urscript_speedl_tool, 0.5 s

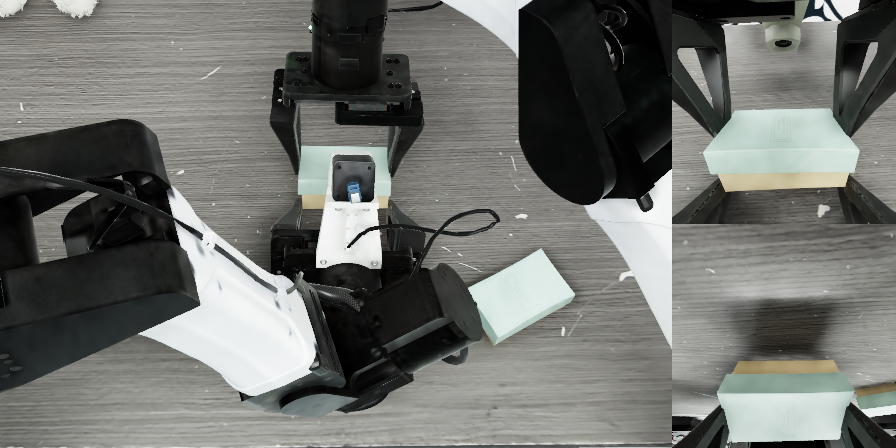R 19 671 412, 0 93 -37, 100 0 -2, 79. L 19 699 372, -1 38 93, 100 3 0, 75. Camera 733, 1 89 46, 100 -2 0

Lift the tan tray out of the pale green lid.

speedl(in_tool([-0.003, 0.052, -0.074, 0.02, 0.17, 0.00]), a=5) # right
rq_move(40) # right
speedl(in_tool([-0.025, -0.001, 0.012, 0.00, 0.00, 0.00]), a=5) # left
rq_move(50) # left
